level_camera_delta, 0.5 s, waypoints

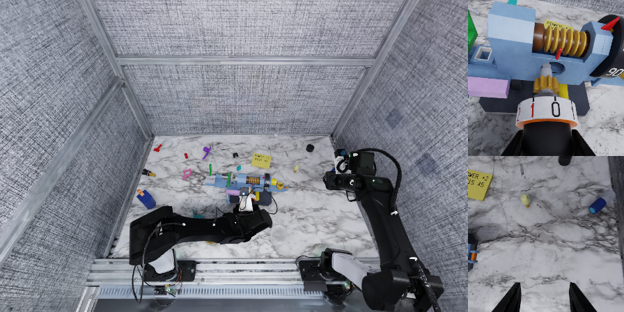R 387 661 419, 1 80 60, 100 0 -1, 43. L 64 762 361, 18 53 83, 98 -20 -8, 43. Camera 878, 0 78 63, 100 0 0

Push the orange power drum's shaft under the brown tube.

R501500501500500500501 L507497510494503501485
